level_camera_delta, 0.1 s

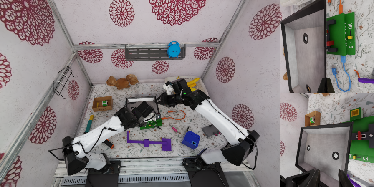R 104 587 424, -65 68 35, 75 65 13, 28. L 3 635 358, 19 79 58, 5 58 -81, 2. Camera 881, -1 77 64, 100 2 0

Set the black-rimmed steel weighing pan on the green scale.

R500499515504505499499 L487482511508491498498
